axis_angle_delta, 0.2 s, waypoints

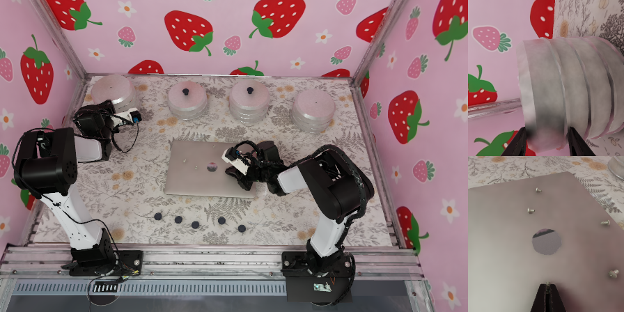R 293 -46 27, 31 78 -55, 93 -38 -1, 5. L 507 378 97, 94 13 -31, -30 -4 -95, 41. Camera -144 -49 891, 50 -1 -87, 0 -100 2

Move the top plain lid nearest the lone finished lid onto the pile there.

right position: 0.5 0.5 2.5; rotation: 0.52 -0.85 0.09 4.5; gripper: 0.3
left position: -0.1 0.0 -0.4; rotation: -0.05 1.00 -0.05 0.6; gripper: 3.4
